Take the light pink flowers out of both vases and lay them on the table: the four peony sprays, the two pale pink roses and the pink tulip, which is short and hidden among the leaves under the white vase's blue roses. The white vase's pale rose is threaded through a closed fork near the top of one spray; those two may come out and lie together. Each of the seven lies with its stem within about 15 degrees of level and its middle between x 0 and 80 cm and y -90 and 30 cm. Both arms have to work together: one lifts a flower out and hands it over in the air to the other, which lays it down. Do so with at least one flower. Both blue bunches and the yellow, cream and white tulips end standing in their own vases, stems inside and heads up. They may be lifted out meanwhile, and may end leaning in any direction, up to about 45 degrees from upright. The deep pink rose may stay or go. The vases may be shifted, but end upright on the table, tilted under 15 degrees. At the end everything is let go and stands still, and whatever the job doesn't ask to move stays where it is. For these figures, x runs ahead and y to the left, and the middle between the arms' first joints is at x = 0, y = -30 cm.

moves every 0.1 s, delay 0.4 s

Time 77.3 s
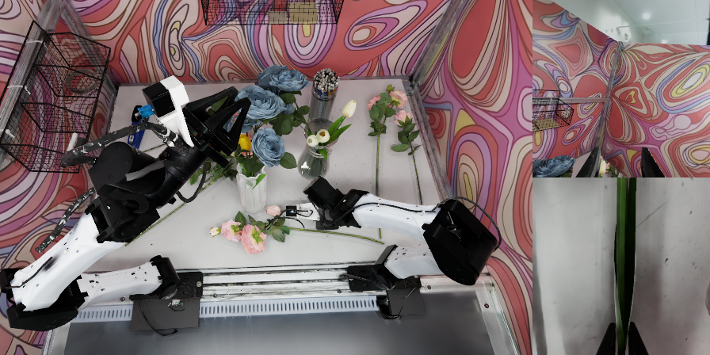C563 R541739344487592537501462593020 L492596337568465564560475424032

R499499501
R500491498
R501483495
R503469489
R504457486
R506452483
R510454480
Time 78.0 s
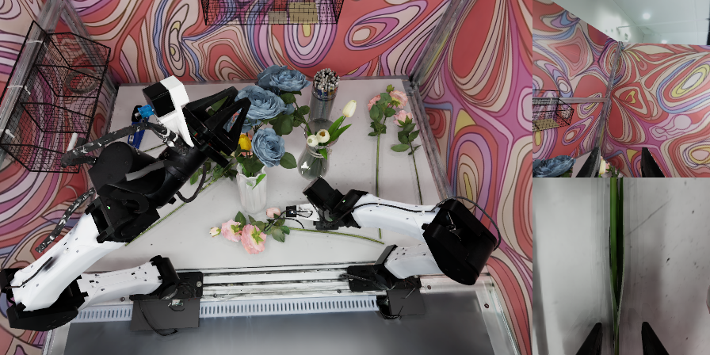C563 R541739343487592538501462593032 L492596337568465564560475424032

R512472484497501497500
R512487489496501496500
R510498493497501496500
R506499496
R503497499
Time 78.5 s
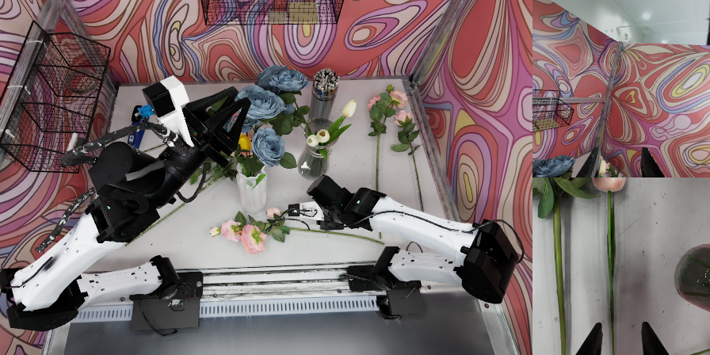C563 R540722339483590540501459591032 L492596337568465564560475424032

R501496500
R500496501
R499496502
R499496502
R499498501
